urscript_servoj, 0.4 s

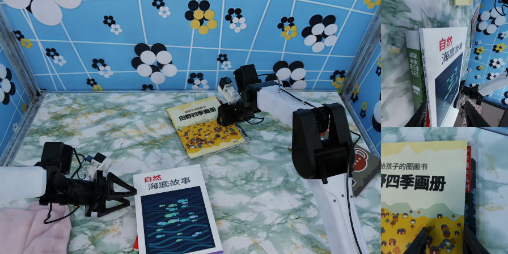R joints 15 146 121 -34 -12 -5, 582 -115 24, 44 32 -84, 42 -90 -12, 45. L joints 1 90 36 -18 61 -21, 262 159 79, 14 -87 -46, 11 -45 89, 49. Camera -101 12 716, 68 -1 -73, -1 -100 0
servoj([0.2616, 2.5457, 2.1175, -0.5988, -0.2008, -0.0959]) # right
rq_move(131) # right
servoj([0.0117, 1.5747, 0.6361, -0.3111, 1.0727, -0.3730]) # left
rq_move(121) # left

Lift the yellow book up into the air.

servoj([0.2659, 2.4995, 2.1877, -0.7168, -0.1697, -0.0906]) # right
rq_move(106) # right
servoj([0.0369, 1.6083, 0.8326, -0.4530, 1.0838, -0.3851]) # left
rq_move(118) # left
